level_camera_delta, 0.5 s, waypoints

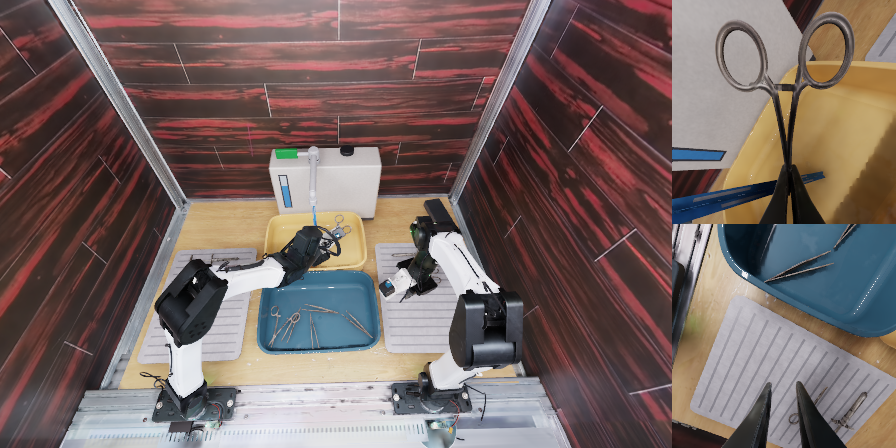R 194 762 373, -21 97 -12, -46 1 89, 24. L -51 765 565, 27 49 83, 55 63 -56, 5. Camera 894, 0 77 63, 100 0 0

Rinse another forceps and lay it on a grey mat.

R500500500500500500501 L498490508506499497495
